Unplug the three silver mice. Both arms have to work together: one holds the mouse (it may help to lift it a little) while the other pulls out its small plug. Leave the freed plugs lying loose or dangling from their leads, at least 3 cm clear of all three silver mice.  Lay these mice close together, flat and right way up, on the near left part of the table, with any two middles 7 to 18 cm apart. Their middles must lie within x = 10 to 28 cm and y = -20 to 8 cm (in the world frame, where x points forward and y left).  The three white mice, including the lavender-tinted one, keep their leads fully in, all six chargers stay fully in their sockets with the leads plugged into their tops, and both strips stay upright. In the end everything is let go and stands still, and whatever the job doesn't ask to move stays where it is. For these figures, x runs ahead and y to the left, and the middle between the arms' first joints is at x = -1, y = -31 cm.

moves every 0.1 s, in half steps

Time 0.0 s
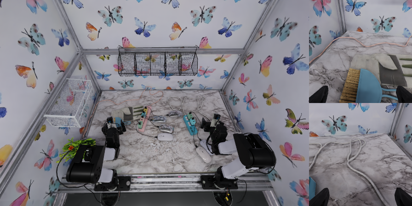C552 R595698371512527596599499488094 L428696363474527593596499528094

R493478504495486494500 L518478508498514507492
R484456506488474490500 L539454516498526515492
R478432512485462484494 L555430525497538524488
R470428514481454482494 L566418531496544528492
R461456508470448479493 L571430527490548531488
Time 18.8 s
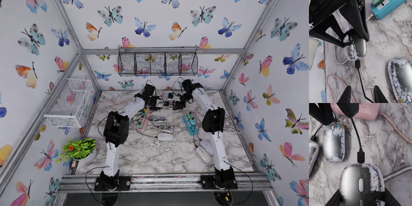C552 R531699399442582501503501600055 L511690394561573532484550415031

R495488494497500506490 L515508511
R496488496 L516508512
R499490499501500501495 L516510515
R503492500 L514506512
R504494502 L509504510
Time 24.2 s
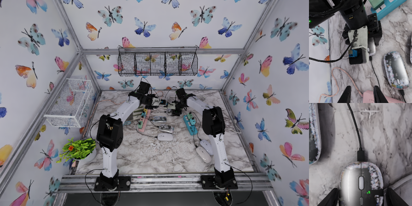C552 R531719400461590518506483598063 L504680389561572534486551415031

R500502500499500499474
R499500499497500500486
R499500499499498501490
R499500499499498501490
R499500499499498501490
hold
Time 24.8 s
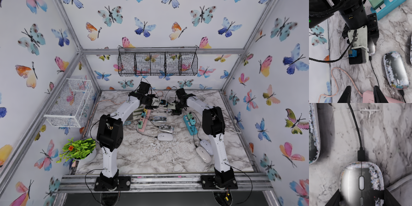C552 R531719400461590518506483598055 L504681390561572533486551415031

hold
hold
hold
R499490499
R499482499
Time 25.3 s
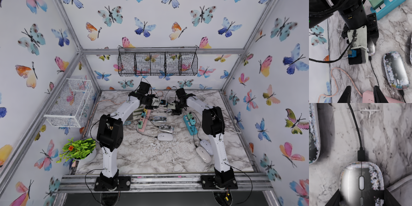C552 R531719400461590518506483598055 L504681390561572533486551415031

R499482499
R497482497
R497482500
R496482501
R497482503
R497482503
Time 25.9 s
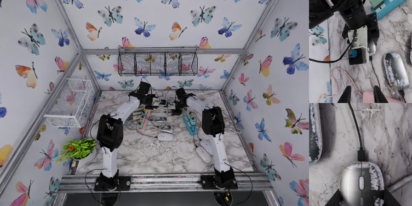C552 R531719400461591517505484599055 L504680390561572533486551415031

R497482503
R496482504
R496482504
R498484504
R497484506
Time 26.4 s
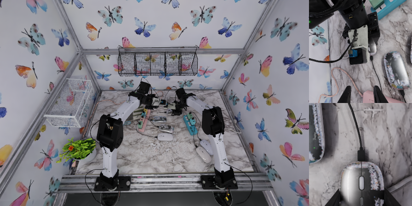C552 R531719399461591516505485599055 L504680390561572533486551415031

R497486506
R497486506
R497486506
R497486506
R498488504
R500488506
R500488506
R498490504
R498492504
R500496503
R500498503
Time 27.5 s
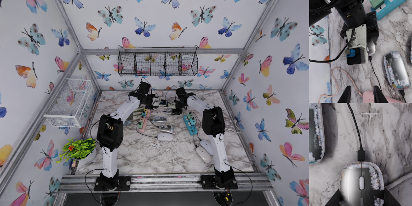C552 R531717400461590517505484599055 L504680390561572533486551415031

R500502500
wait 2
R499482499
R500464497
R500442494494500505490
R503432489488498511490
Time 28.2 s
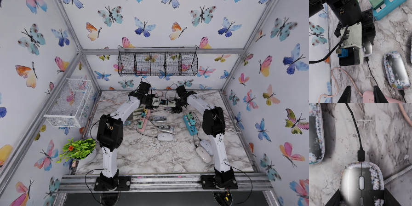C552 R530711401459589518505482598055 L504680390561572533486551415031

R502432479478496520490
R508440471468494527490
R512458465462494529490 L510512505
R509486459455492528490 L521524511
R504532453455492516490 L532538517
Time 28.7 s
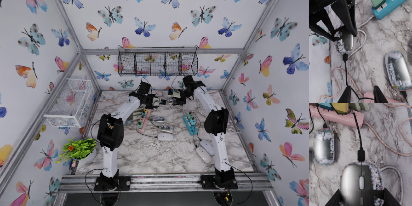C552 R531689403443581515506486599055 L505682391561572534486552416031

R498562453459492508490 L534544520
R499568455466494501490 L532532514
R497558467473496500490 L532522509
R497554476477498499490 L529514508
R498554477479498498490 L527512508
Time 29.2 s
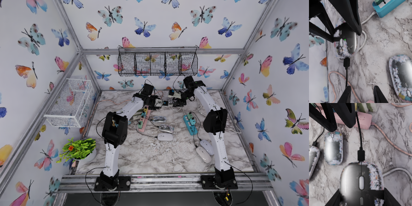C552 R531692400440580506504495600055 L509688394560572534486552416031

R499550482482500498490 L524516508
R499536487487500498490 L521516505
R500518492493500498490 L520516504
L521516502
L521516502
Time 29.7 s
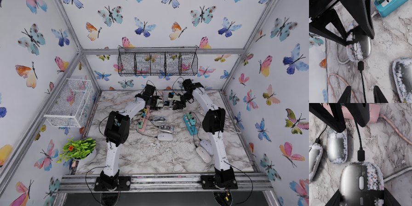C552 R531698398441581500504502600055 L511691396560572534486552416031

L520512501
L516508499
L511504498
L510502496
L509504495
